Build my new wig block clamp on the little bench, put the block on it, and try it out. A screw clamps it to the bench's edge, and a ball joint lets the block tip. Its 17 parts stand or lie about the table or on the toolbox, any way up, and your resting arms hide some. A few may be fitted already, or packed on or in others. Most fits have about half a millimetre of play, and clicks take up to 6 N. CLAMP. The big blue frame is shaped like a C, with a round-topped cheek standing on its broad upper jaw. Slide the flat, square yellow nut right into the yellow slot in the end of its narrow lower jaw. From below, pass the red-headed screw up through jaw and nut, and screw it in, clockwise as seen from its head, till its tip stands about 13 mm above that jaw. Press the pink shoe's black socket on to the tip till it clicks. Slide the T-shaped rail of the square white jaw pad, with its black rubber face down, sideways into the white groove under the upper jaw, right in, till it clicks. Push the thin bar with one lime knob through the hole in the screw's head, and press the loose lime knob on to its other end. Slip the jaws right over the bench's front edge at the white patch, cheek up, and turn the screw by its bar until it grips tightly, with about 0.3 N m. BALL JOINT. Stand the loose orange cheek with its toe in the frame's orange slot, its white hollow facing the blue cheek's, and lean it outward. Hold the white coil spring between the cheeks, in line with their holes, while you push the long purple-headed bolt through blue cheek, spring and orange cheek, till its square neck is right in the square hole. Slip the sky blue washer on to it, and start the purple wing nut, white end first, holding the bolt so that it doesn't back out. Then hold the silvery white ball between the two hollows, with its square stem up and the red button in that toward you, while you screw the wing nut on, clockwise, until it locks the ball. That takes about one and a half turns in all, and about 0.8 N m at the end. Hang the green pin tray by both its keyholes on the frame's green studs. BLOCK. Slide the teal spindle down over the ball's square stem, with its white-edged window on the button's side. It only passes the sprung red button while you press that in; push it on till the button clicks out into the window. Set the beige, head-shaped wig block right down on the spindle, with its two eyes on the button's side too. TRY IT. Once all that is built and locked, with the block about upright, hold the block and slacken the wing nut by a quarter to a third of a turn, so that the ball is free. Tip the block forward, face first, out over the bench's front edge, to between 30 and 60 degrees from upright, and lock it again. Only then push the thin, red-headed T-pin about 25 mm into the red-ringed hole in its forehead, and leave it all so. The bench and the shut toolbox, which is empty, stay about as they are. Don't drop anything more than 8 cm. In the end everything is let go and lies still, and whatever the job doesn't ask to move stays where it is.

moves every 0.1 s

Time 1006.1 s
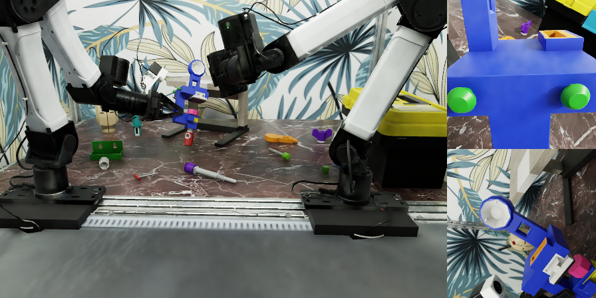C519 R493533476462522590527596488000 L473556486588528538546465418026

R474498504503494521500
R478496502503493519500
R480496501503493518500
R482499501502493516500
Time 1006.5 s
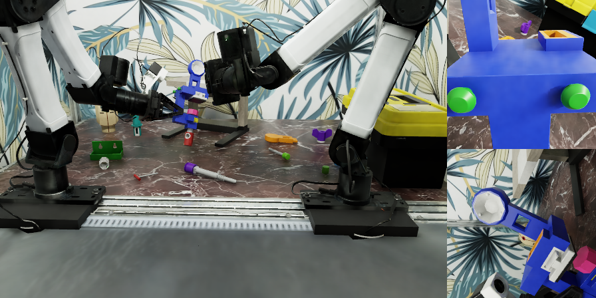C519 R490536477458517589516598489000 L473556486588528538546465418026

R483500500502494514500
R485499500502494512500
R486498499502494510500
R487498499501494509500
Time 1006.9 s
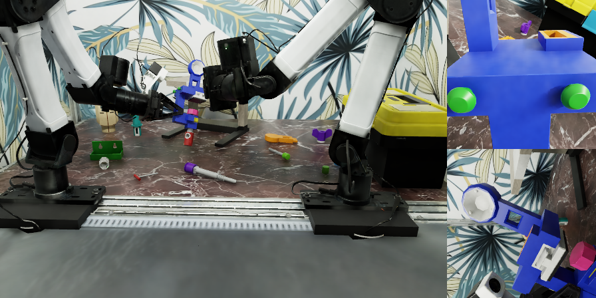C519 R488539478456515589511599488000 L473556486588528538546465418026

R488499499501495508500
R488501499501495508500
R489501498501495507500
R489498498501495506500
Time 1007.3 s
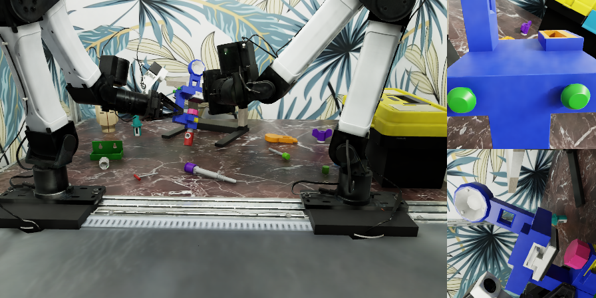C519 R488541478456515588509599487000 L473556486588528538546465418026

R490495498502495506500
R490494499502495506500
R490494499502495505500
R490495498502495505500
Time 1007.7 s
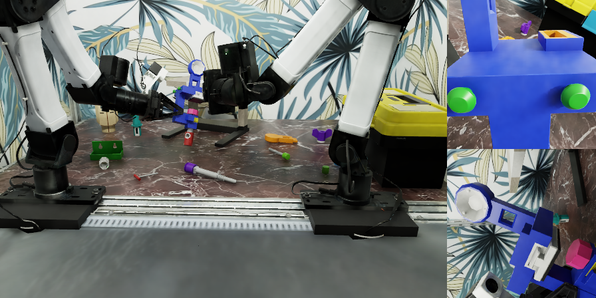C519 R488541478455514588507599488000 L473556486588528538546465418026

R490495498502495504500
R492496498501496504500
R494495499501497503500
R497496499
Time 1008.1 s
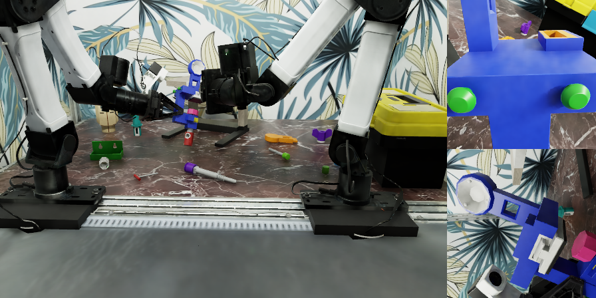C519 R486540477452512587504599489000 L473556486588528538546465418026

R499498500
hold
hold
hold
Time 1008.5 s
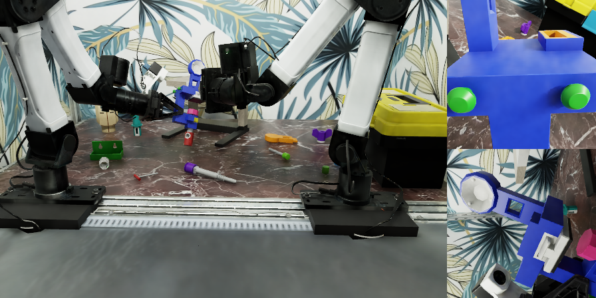C519 R485540477451511587503599489000 L473556486588528538546465418026

hold
R502505503497503506500
R504509505494506513500
R505513506491507519500
R506513507489509522500
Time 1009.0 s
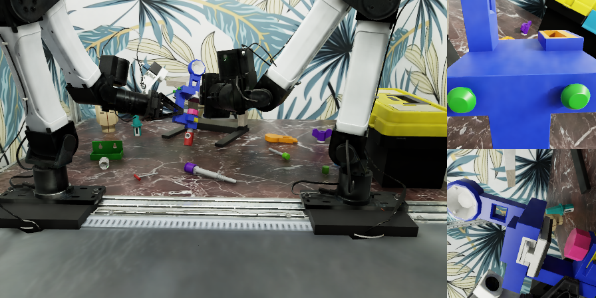C519 R485544478453512587494598483000 L473556486588528538546465418026

R504507509492507519500
R500503510495505515500
R498500511497504510500
R495498511499502507500
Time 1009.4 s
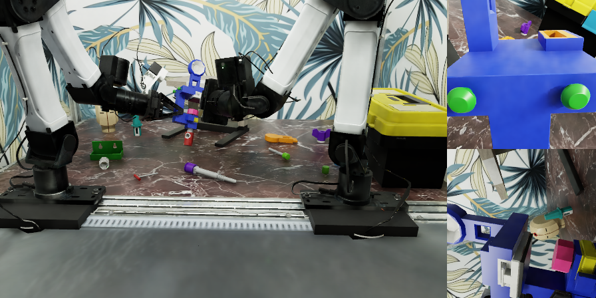C519 R486548481456513589483596477000 L473556486588528538546465418026

R493495512500501505500
R490493513501500505500
R489493513501500505500
R488494512501499504500
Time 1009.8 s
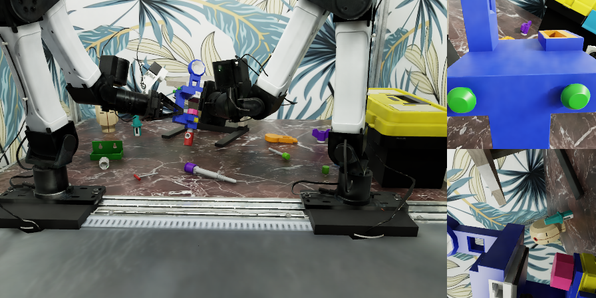C519 R485550485457514589482595477000 L473556486588528538546465418026

R487495511501498504500
R487494511501497504500
R487496510500496504500
R487496510500494504500
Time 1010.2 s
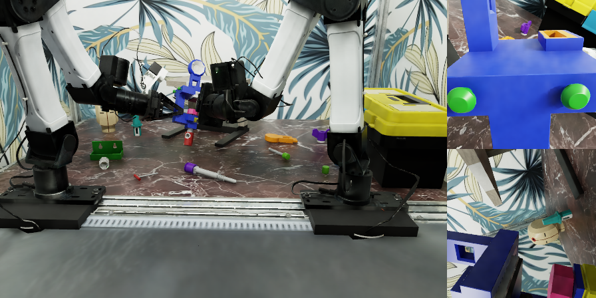C519 R483551488455514588482595475000 L473556486588528538546465418026

R488497510500494504500
R488498510499493504500
R487498509499493504500
R486497509499493504500
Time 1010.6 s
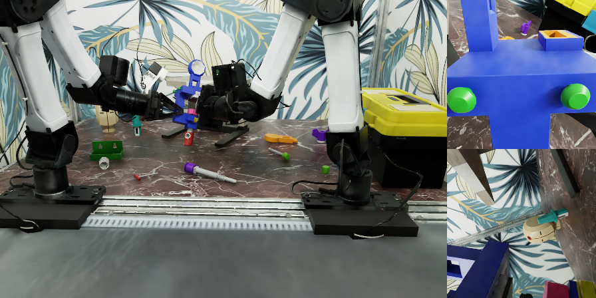C519 R482554491452516586482595473000 L473556486588528538546465418026

R485498509499493504500
R485498509499493504500
R486498509499493505500
R486500508499492504500
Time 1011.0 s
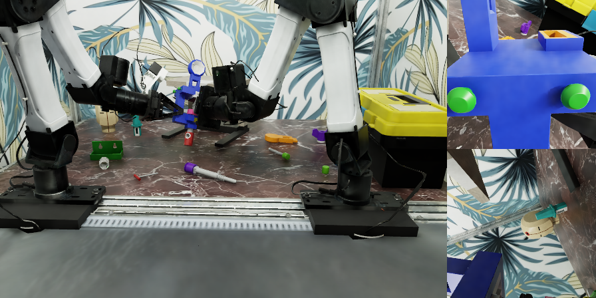C519 R480555494447516583482594470000 L473556486588528538546465418026

R486503507498492503500
R485506507498492502500
R486508508497493501500
R488510509497494501500 L502499497
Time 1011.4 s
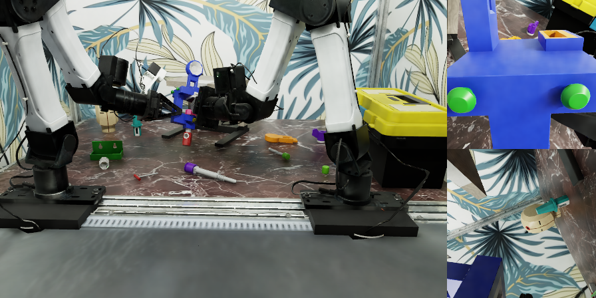C519 R477556497442514580480593469000 L471557488586529541550466420026

R490509506497496500500 L504498495
R492508503497497499500 L505497494501504499490
R494507502497498499500 L506496492501505498490
R494506502497498499500 L506496492501505498490
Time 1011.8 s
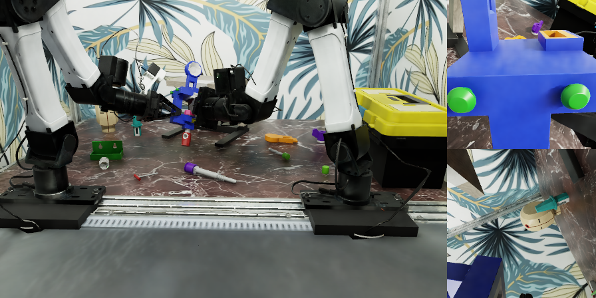C519 R476556497440514579480593468000 L471557489585530543551466421026

R500503498498503498500 L506496493501505498490
R506499495499508497500 L506496493501505498490
R510495490500511496500 L505497493501504498490
R514491487501512496500 L505496493501504498490
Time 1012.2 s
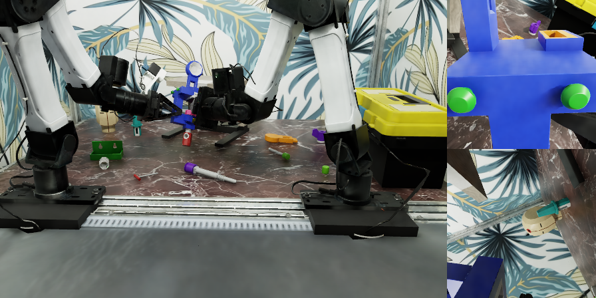C519 R478555496445514582479593470000 L472557488587529541549466420026

R515489485502512496500 L503497495501503499490
R515488484502511496500
R513488483503510496500 L497503502
R512487482503509496500 L495504505499496502490
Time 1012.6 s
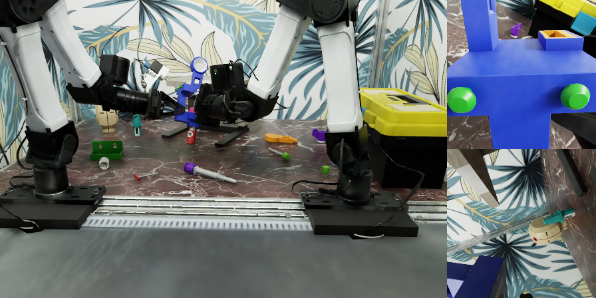C519 R481552492453514587478594474000 L474554484591525533541465415026

R511487481503507497500 L493506509499494503490
R511487481503506497500 L491508512499492503490
R513487483502505498500 L491509513498491503490
R512487485502504499500 L492509511498492503490
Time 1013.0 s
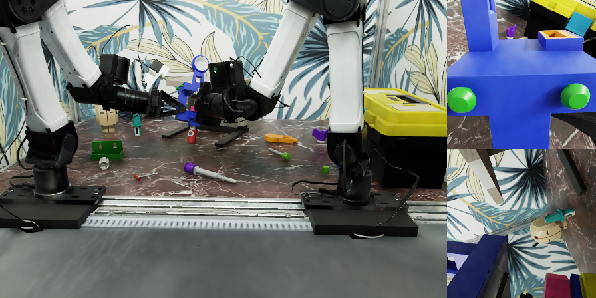C519 R482550487456513589479595476000 L475554484591524533540466415026

R512488486502503499500 L492509510498492503490
R510490488 L493509509498493503490
R509491488 L495508506497495502490
R508490489501501499500 L498506503497497501490
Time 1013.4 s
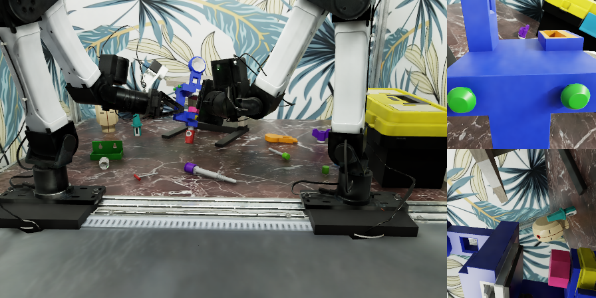C519 R484549484457513589479595476000 L473555486589526539546468417026

R509491488 L499505500
R508491489 L500505499
R507493492 L501504498
R505495494 L501503498
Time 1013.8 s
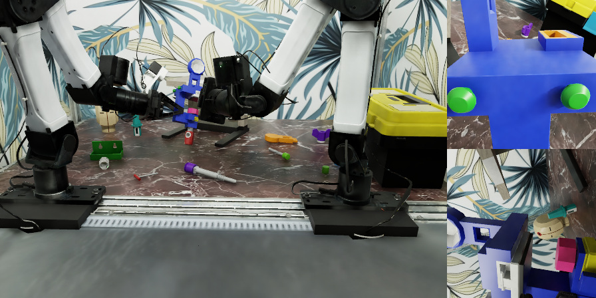C519 R485547482456513589479595476000 L473556486588527539547467418026

R505496496
R505495496
R505495496
R505495496
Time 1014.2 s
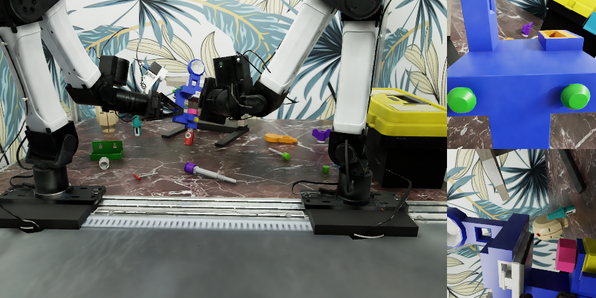C519 R485547481457513589479595476000 L473556486588527539547466419026

R504495497
R502497498
hold
hold
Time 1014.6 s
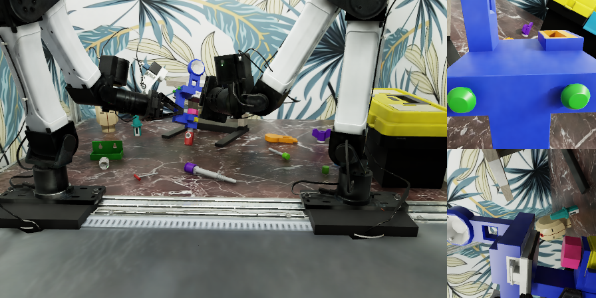C519 R486546481457512590479595477000 L473556486588527539547466419026

hold
hold
hold
hold
R498501506501499497500
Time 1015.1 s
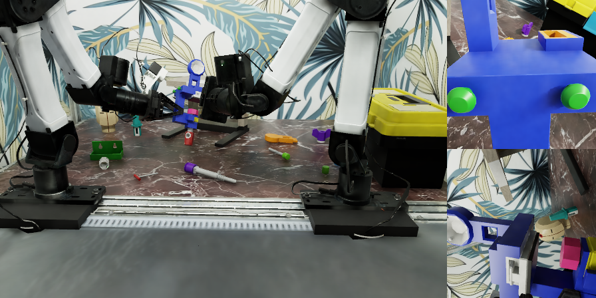C519 R486546481458512590480595477000 L473556486588527539547466419026

R496502512502498493500
R494503515503498493500
R491502517502498495500
R488503516502498498500
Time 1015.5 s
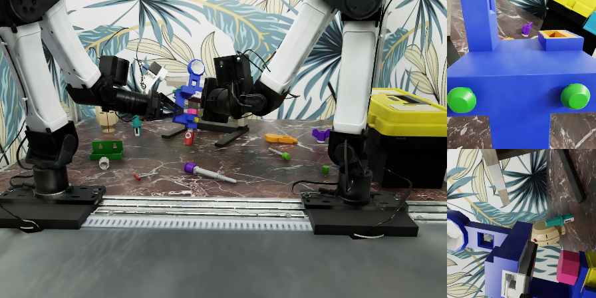C519 R486548483458514590486597479000 L473556486588527539547466419026

R487501515
R487500515
R486498515501498503500
R486498515501496504500
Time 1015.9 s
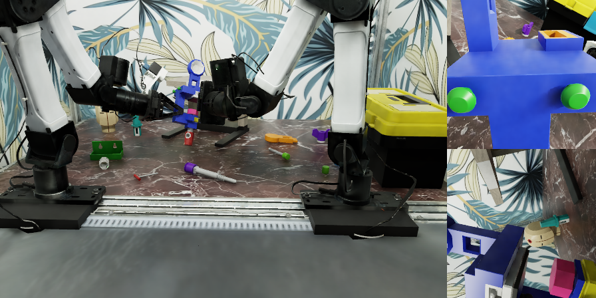C519 R484550486457515589489597478000 L472556486588528539547466419026

R486499515500494504500
R487500515500493504500
R486501515499492504500
R485502514499492505500
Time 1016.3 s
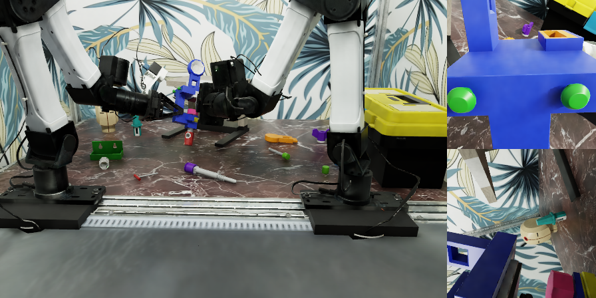C519 R482552489453517587490597476000 L472556486588528539547466419026

R485502514499492505500
R485503513499492505500
R485502513499492505500
R485502513499492506500
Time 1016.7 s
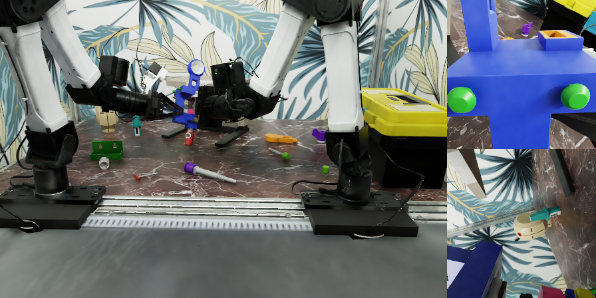C519 R480555492448519583491596473000 L473556486588527539547465419026

R485501513499492506500
R485504513498492505500
R485506512498492505500 L500498500
R486507512497493504500 L502497499
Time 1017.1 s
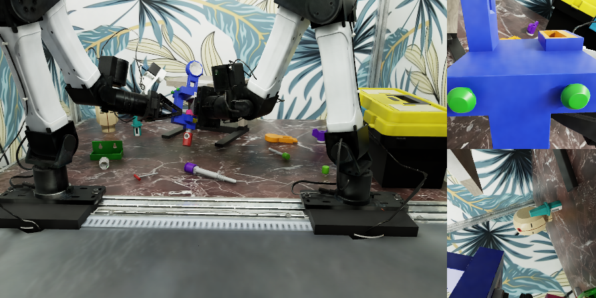C519 R478556495443518580490595472000 L471557487587529541549465420026

R487508511497493504500 L503497497501503499490
R488508510497494503500 L505495495502504499490
R488509511497494503500 L506495494502505499490
R488510511497495502500 L506494493502506498490
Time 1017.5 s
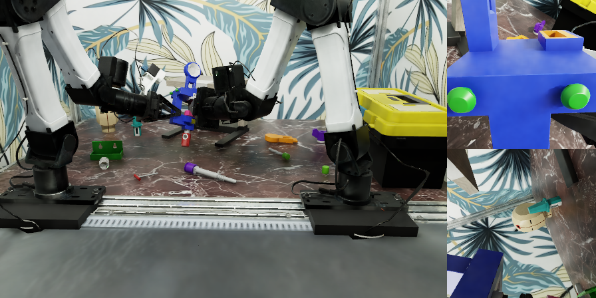C519 R476557497440518578489595470000 L470558489585530544553466422026

R488511512497495502500 L507494493502506498490
R489511510497495501500 L508494492502507498490
R491510508497496501500 L509493491502507498490
R492510506497497500500 L510493489502508497490
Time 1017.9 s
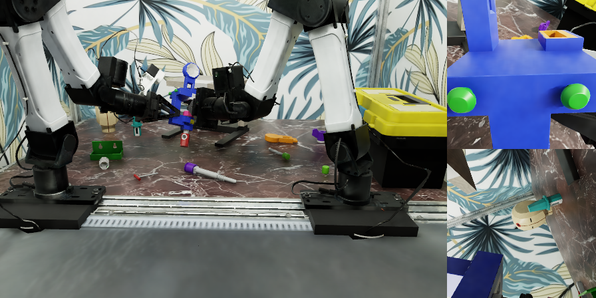C519 R475557498438517577488594469000 L469558490584531545554466423026

R492509506498497500500 L510492489502508497490
R492509506498497500500 L510492489502508497490
R492509506498497500500 L509492490502508497490
R492509506498497500500 L509492490502508497490
R492509506498497500500 L509492489502508497490
R492509506498497500500 L509492489502508497490
R492509506498497500500 L509493489502508497490
R492509506498497500500 L509492490502508497490
R492509506497497500500 L509492490502508497490
R492509506497497500500 L509492490502508497490
R492509506497497500500 L509492490502508497490
R497506503499501499500 L509492489502508497490
R502502500500505498500 L509492490502508497490
R506498496501508497500 L509493489502508497490
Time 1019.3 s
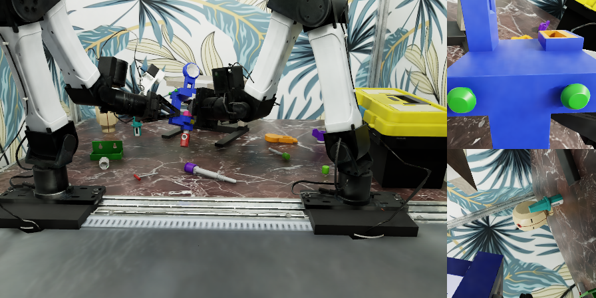C519 R476557498440517578487594470000 L470558489584530545554466423026

R510495494501509497500 L509493490502508497490
R511492492502509497500 L508493491502507498490
R510491492502509497500 L505495495502504499490
R510491493503509497500 L502498498
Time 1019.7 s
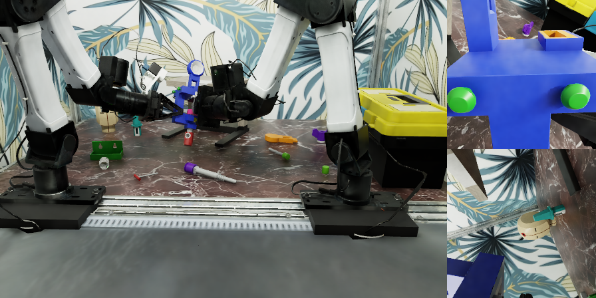C519 R479555495448517584487595473000 L473556486588527538546465418026

R509489492503508498500
R509488492504508498500 L497501504
R508487491504507498500 L495502507499496502490
R507486490504507499500 L493504510499494502490
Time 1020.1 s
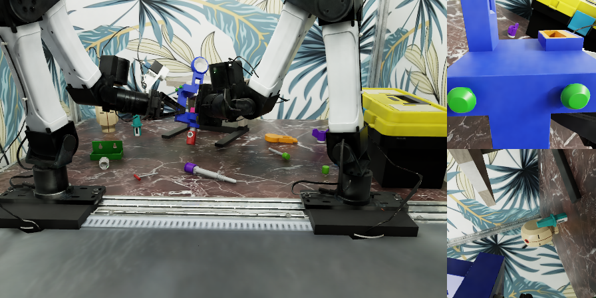C519 R482553491454516587488596476000 L475554483591525533540466415026

R506485489504506499500 L492505512498492503490
R507485488503504500500 L491507514498491503490
R508485489503503502500 L491507515498490503490
R508486491502502503500 L491506514498490503490
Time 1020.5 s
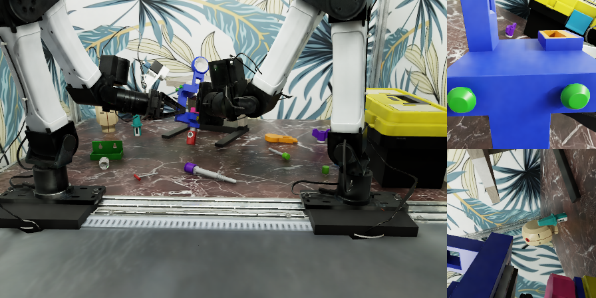C519 R483550486456516589490597478000 L474555483591525533540466415026

R505488495502502503500 L493506512498492503490
R504489496501501503500 L494504510498493502490
R504489496501501503500 L496502507499495501490
R505489495501501503500 L498501504
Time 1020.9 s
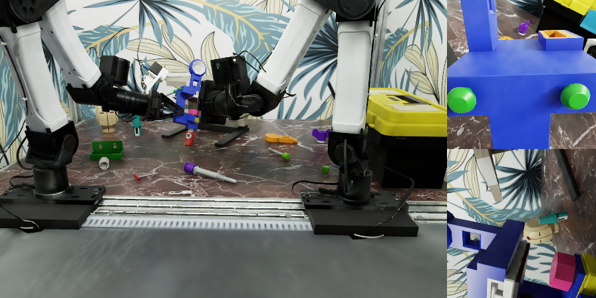C519 R484549484456515589490597478000 L473556486588528538546466418026

R505488495501501504500 L499500502
R504492494
R503496495 L501497500
R502499497 L501497500
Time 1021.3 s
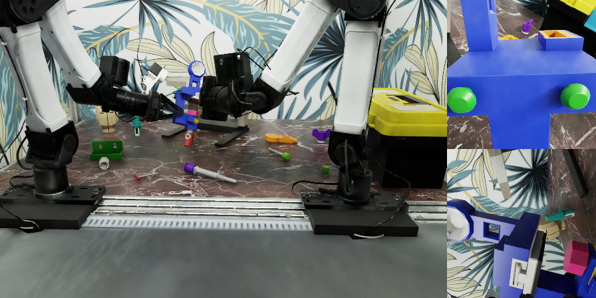C519 R485546482456513589488597479000 L473557486588529539547465419026

L501497500
L501497500
L501497500
L501497500
L501498499
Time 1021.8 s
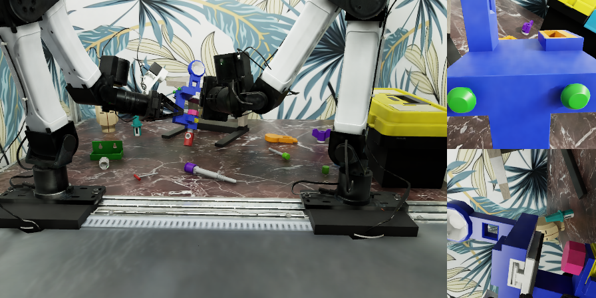C519 R486546482456513589488597479000 L473556486588528539547465419026

hold
hold
hold
hold
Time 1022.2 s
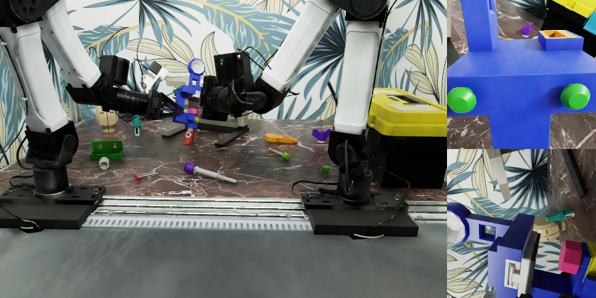C519 R486546482456513589487597479000 L473556486588527539547466418026

hold
L500501498
L500501498
R500499504
R500499508
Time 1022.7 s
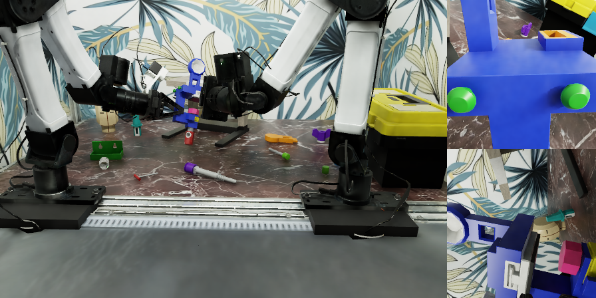C519 R486546482456513589486597479000 L473556486588527539547466418026

R499499508
R497498508
R496498510
R495499510
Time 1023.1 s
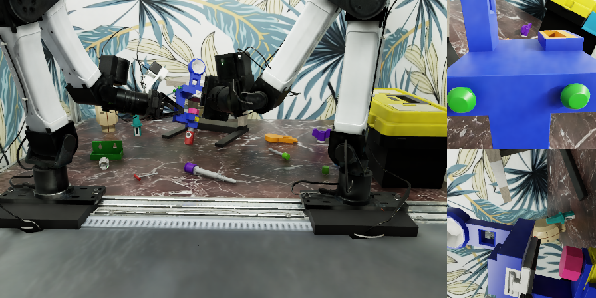C519 R486546483457514589486597479000 L473556486588527539546466418026

R493499511501499500500
R491501510
R491502510
R492499508
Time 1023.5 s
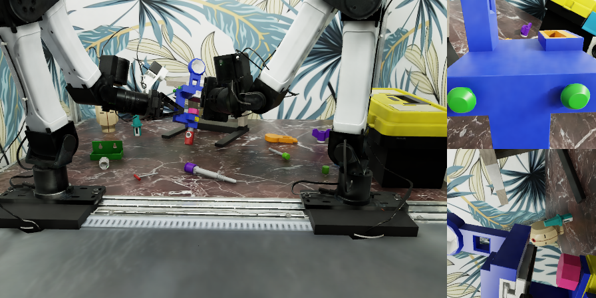C519 R486548485457515589487597478000 L473556486588527539546466418026

R493496507
R493494506
R493495506
R493495506
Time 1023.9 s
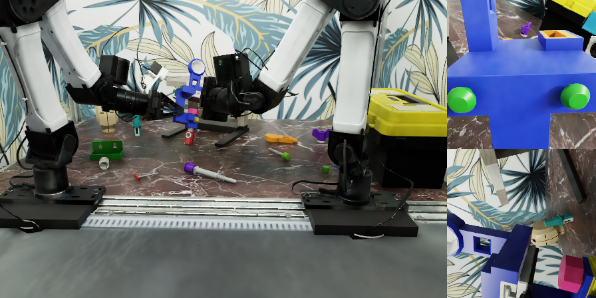C519 R485547485457514589487597478000 L473556486588527539546466418026

R495496505
R497497503
R498497502
R499498501
